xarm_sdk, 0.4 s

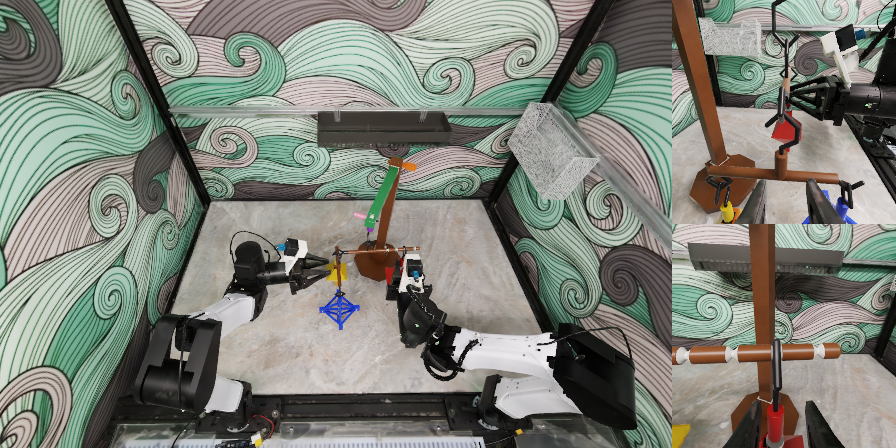R 290 -105 235, 100 -5 3, -5 -100 4, 32. L 282 95 229, 13 -99 -1, -99 -13 0, 31. Camera -135 75 876, 65 -1 -76, -1 -100 1
right.set_servo_cartesian([290.4, -104.6, 235.0, 56.3, -87.0, 121.0])
right.set_gripper_position(292)
left.set_servo_cartesian([281.8, 95.1, 229.2, -178.4, -89.6, -84.1])
left.set_gripper_position(279)

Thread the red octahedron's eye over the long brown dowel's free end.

right.set_servo_cartesian([294.0, -103.7, 233.4, 58.5, -87.4, 126.2])
right.set_gripper_position(329)
left.set_servo_cartesian([293.2, 146.4, 226.3, -242.3, -88.7, -13.0])
left.set_gripper_position(286)
